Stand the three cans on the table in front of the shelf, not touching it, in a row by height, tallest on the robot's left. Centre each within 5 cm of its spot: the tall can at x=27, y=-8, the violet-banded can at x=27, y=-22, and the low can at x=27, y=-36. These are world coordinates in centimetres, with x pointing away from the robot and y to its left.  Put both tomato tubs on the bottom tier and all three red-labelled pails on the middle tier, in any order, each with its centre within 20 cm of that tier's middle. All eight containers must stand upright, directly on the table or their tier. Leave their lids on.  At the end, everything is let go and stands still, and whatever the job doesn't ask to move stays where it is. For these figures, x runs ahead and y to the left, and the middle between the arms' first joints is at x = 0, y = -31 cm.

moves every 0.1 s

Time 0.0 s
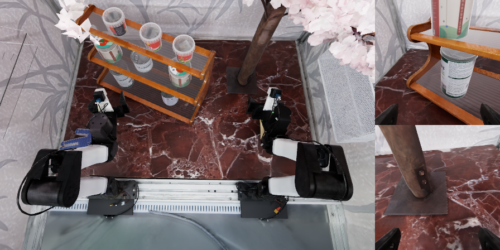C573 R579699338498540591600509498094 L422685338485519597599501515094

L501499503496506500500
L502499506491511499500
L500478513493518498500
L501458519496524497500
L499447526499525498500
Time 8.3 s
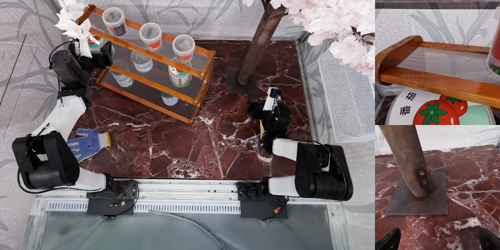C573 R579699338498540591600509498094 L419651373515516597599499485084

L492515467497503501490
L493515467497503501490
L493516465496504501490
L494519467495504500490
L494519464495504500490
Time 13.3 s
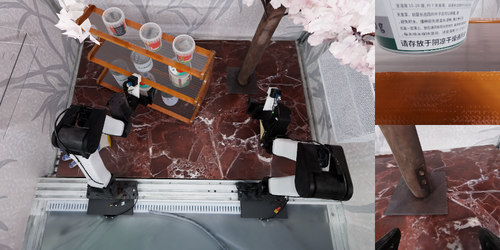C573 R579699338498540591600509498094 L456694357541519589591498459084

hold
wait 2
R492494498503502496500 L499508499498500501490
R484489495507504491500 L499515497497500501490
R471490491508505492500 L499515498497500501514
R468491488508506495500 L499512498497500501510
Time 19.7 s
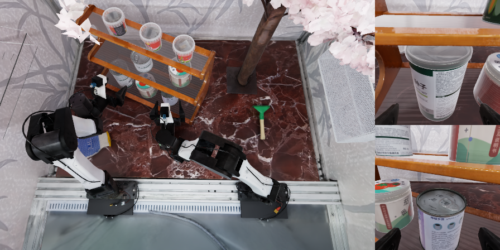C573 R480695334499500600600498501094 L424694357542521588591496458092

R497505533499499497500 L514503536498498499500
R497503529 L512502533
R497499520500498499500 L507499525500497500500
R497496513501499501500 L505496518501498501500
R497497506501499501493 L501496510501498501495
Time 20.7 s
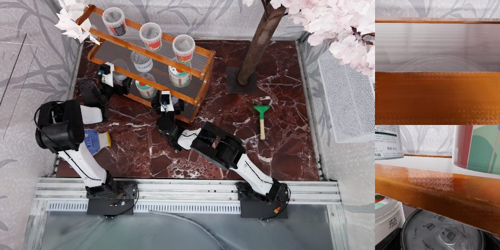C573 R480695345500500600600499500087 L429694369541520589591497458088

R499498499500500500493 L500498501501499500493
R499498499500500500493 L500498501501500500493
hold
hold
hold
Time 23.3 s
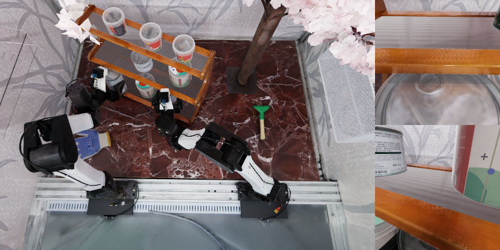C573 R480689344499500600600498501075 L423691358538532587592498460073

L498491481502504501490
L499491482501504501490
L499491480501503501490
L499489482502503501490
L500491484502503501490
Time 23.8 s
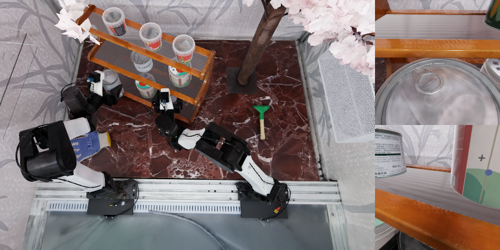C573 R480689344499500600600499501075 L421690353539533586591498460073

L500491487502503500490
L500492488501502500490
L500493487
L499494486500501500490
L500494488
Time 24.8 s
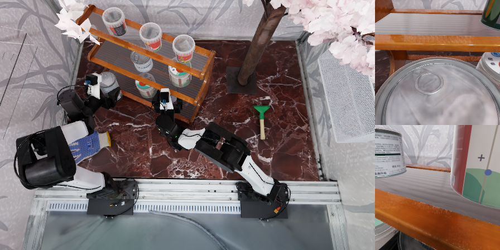C573 R480689344499500600600499501075 L420689350539533586592497460073

L502495495
L501497497
hold
hold
hold
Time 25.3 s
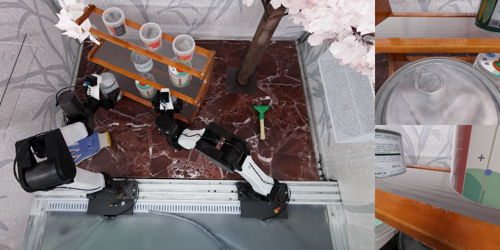C573 R480689344500500600600499500075 L421688348540532586591497458073

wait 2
R498498494500500499490
R496495488499500498490
R494494480500501499490
R491491476
R488491469 L506497494502503500490
R487493465500502500490 L512494487504507500490
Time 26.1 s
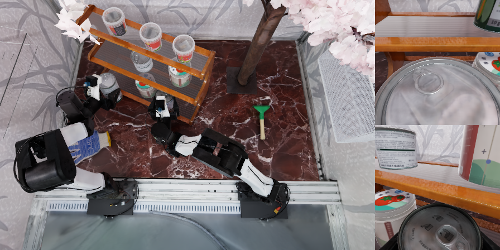C573 R476690335499500600600498501075 L421688347541533585591497458073

R491494472 L513493487505507500490
R493493474499502499490 L518492482506510500490
R494491476498501498490 L524492476507513500490
R495491478498501497490 L526493474506513500490
R497482483497499498490 L529493472506515499490
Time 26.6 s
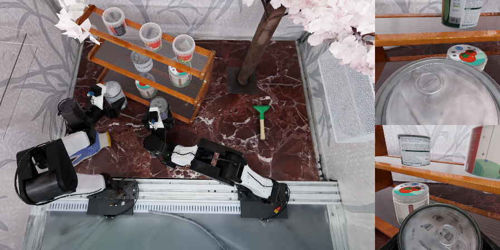C573 R471688324498502600600496502075 L428687337551529581585497447073

R499476488496497498490 L531493472506515499490
R502471493496497498490 L534495468506517499490
R501476496497497499490 L527496476505514499490
R502479494498495501490 L528495475505514499490
R503481491499493502490 L529495472506515498490
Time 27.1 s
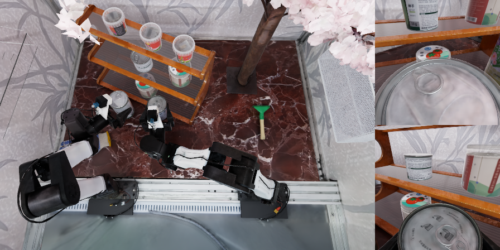C573 R472678321495504600600498505075 L437686326564524573576498435073

R504478490499492504490 L531496467506516498490
R504480481503490509490 L532495466509517499490
R504485473507487512490 L533495466512517500490
R503507472507487509490 L526503474510513500490
R501520476506489505490 L517510484507510500490
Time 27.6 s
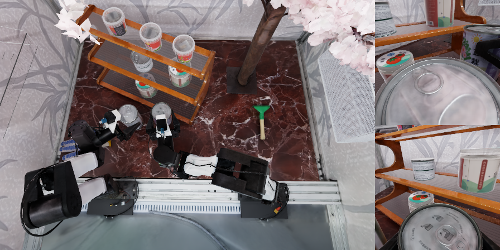C573 R476677313483500599598505517075 L447687313576517563563502423073

R498526481505490503490 L509514493505506500490
R498528486504492501490 L506511497504504501490
R497531489502494498490 L504510498502502500490
R497527492502495498490 L503508499501501500490
R496525493501496497490 L502512499497501499490
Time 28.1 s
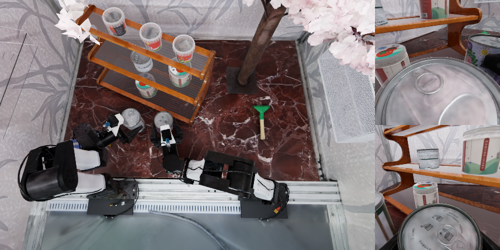C573 R477687308477497597597505523075 L448693311577517561562501421073

R497526494500496496490 L501512498496500499490
R497524495500497496490 L501511499496500499490
R498521496500497496490 L500511499496500499490
R498520498500498496490 L501509499497500499490
R498518499500498496490 L501506499
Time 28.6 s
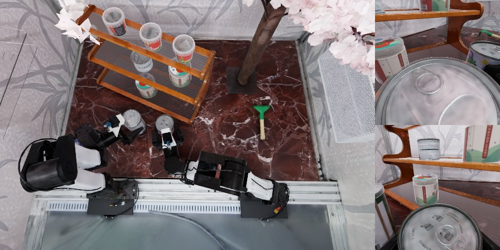C573 R477692307476497597597503524075 L448695311577518561562498421073

R498518500500499496490 L501504500
R498518501499499495490 L501503500
R498517502499500495490 L501504499
R498514502499500496490 L501504499
R498513502500499496490 L501504499
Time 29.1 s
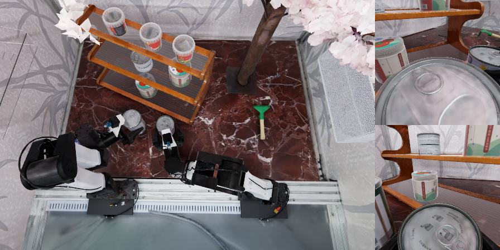C573 R477695307476498597597502524075 L448696311577518560562498421073

R497512502500499496490 L501502499
R497511501500499497490
R497509501500499497490
R497508501
R497507501
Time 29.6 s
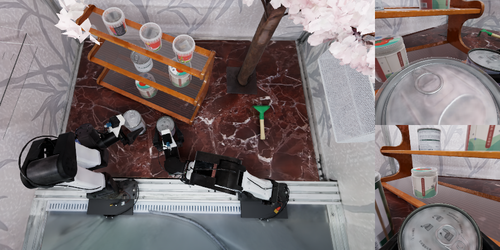C573 R477697307476499597597500524075 L448696311577519560562497421073

R497504500
R498501500
hold
hold
hold
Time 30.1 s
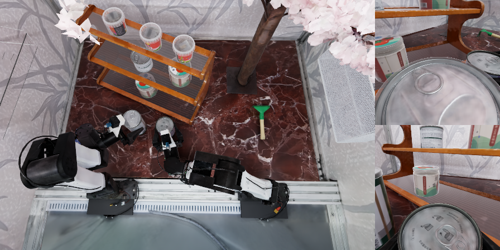C573 R477698307475499597597499525075 L448696311577519560562497421073

hold
R500506500499501499490 L500505499498500500490
R501513500499501497490 L500510498497500499490
R501513500499501497519 L500510498497500499521
R502510500499501497520 L501507498498500500521
R502508500499500497518 L501504499498499500519
R503508500499500497500 L500503499
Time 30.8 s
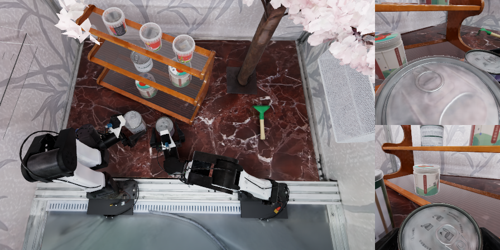C573 R476699307475499597597499525093 L448698310578519560561496421092

R503508500499500497500 L499503500
R503508500499500497500 L499503500
R503508500499500497500 L499502500
R508507492498502495500 L496508487492500498500
R514505483497503494500 L494514473485501495500
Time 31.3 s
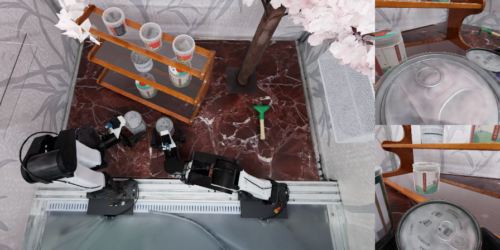C573 R477701307475501597597496525093 L447699309577521561563493423092

R514503483497503494500 L495513471484502495500
R512493477497503497500 L497499467484504494500
R511483475497503499500 L498487465484506493500
R513480473497503500500 L496475465485505492500
R520471470497501500500 L486465477490503497500
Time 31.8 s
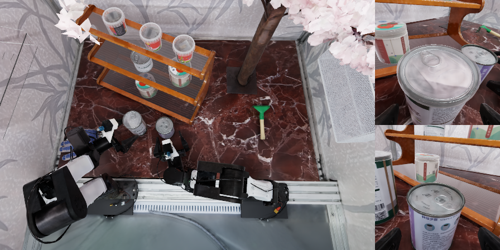C573 R481701296475507596596491526093 L441696304575527560564487425092

R528464469497500499500 L477453489497500502500
R537456475498498499500 L479436507506495504500
R540451481499496498500 L486426520513491505500
R546456487500496495500 L501431529514487499500
R547460488500495492500 L505438540512483493500
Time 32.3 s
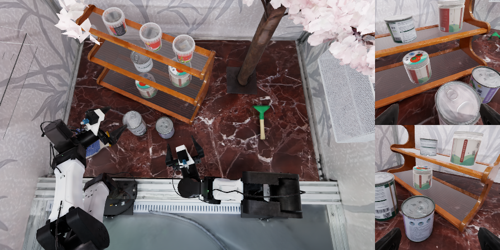C573 R495683287469509595595491531093 L436673310567524570571505430092

R541469488500495491500 L504453548509480489500
R535476490500495490500 L499461552509479489500
R531484491500496488500 L497467553510478490500
R524492493500497488500 L494473542509481492500
R524488492500497490500 L496474541511481493500
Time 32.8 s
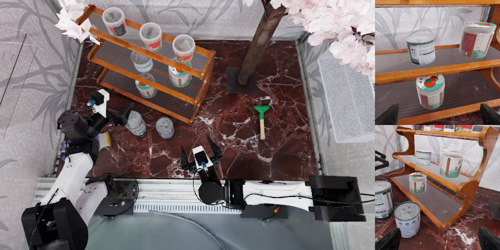C573 R507670284465510593592489536093 L441667326556516581583499444092

R526484492500496492500 L498474544512481494500
R530476491500496494500 L504479549512480493500
R524483494501497495500 L499476538511483495500
R522484495501498495500 L497475533511487497500
R520483495501499496500 L497476530509491498500
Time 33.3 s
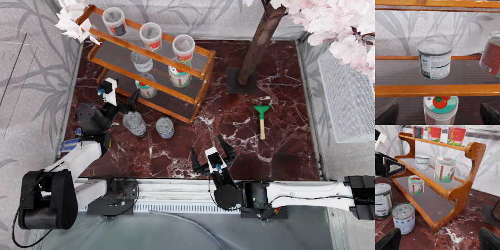C573 R516661281461511591591487540093 L445668339543511590590496457092

R521476495501499500500 L502485530506494499500
R519472496501500503500 L506491524504497499500
R516477498 L504490518504497499500
R512481499500501502500 L503488515505498500500
R510482499500501504500 L503486513505499500500
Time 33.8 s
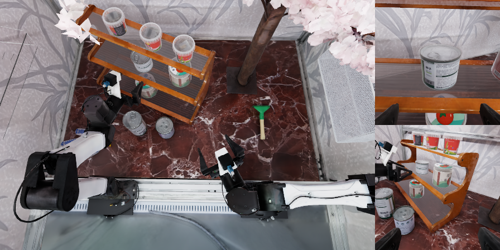C573 R520654280458509590590490543093 L447669346541511591591496460092

R509482499500501506500 L503487511505500500500
R507482499500501507500 L504488510505500500500
R507481499500501507500 L504489509505501500500
R507480499500501507500 L504488509504501501500
R507480499500501508500 L504487509505501501500
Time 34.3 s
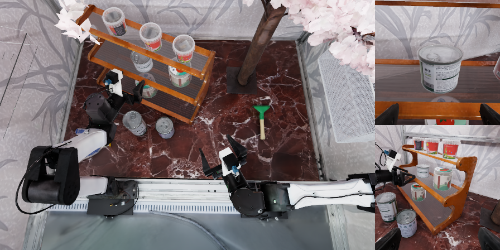C573 R521651279457508590590494544093 L448669348541511591591496459092

R507482500500502507500 L504487509505501501500
R507485500500502506500 L504490507504501501500
R506486500500502505500 L502490506504500501500
R506487501500502505500 L502488505504500501500
R506488501500502505500 L502488505504500501500
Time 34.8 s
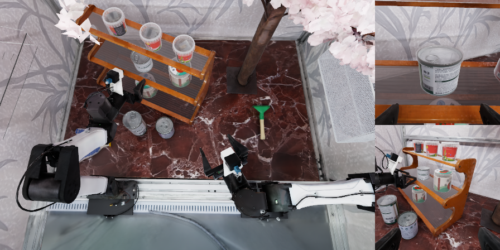C573 R521650279457507590590495544093 L449669349542511590591496459092

R506488501500502505500 L502488505504500501500
R506488501500502505500 L501490504504500501500
R505490501500502504500 L500494502
R503494500 L500497501
R501498500
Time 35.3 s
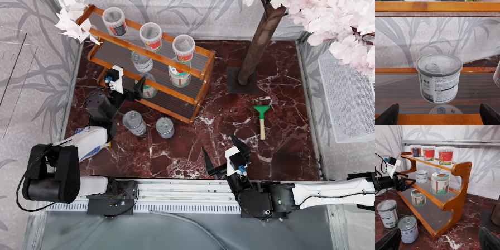C573 R523647279458505591591499542093 L449667350542508591591498458092

hold
hold
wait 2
L504501508
L508501516499499499500
L513503526498499499500
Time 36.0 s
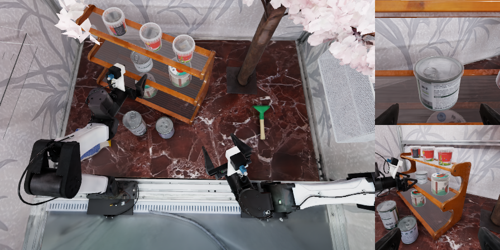C573 R523646279458505591591500542093 L451667354542508590591499458092

L514505531497499499500
L512506531496499499500
L510508527496499499500
L505509516496499499500
L503507511497499500500
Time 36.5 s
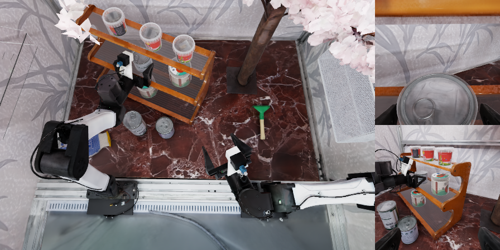C573 R523646279458505591591500542093 L457666365542507590591499458092

L501503509498499500500
L501502507498500500495
L501504503498500499495
L500508500497500500500
L500509499496500500500
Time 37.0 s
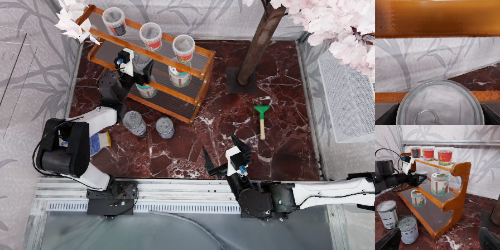C573 R523646279458505591591500542093 L457665367542506591591500458088

L500508499496500500500
L500508499497500500500
L500507499497500499494
L500505499498500499494
L500506499
